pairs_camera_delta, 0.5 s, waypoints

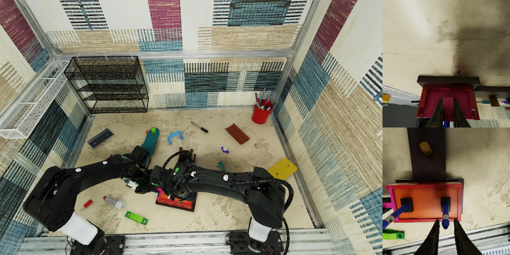R -26 264 778, 6 43 90, 98 16 -14, 22. L -153 277 853, 52 62 58, 20 -75 63, 12. Camera 881, -2 -63 -77

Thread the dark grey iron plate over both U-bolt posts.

R: position x=+0 y=+0 z=+0 grip=-1 | L: position x=-1 y=+2 z=+1 rotation rx=+0.4 ry=-0.3 rz=+0.2 grip=+6
